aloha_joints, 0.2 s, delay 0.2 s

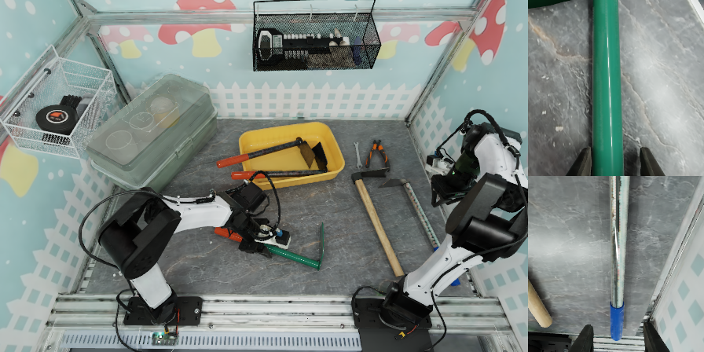R joints -30 106 92 -81 4 -38, 277 -476 131, -12 -3 -99, 14 -99 1, 34. L joints -43 98 48 -25 34 64, 169 20 24, -23 -56 -80, -94 34 3, 35. Camera -123 35 829, 57 0 -82, 1 -100 0
[-0.757, 1.711, 0.845, -0.445, 0.587, 1.108, 0.38, -0.516, 1.857, 1.602, -1.405, 0.070, -0.662, 0.36]

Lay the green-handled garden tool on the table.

[-0.761, 1.735, 0.835, -0.382, 0.588, 1.078, 0.38, -0.516, 1.857, 1.602, -1.405, 0.070, -0.662, 0.37]
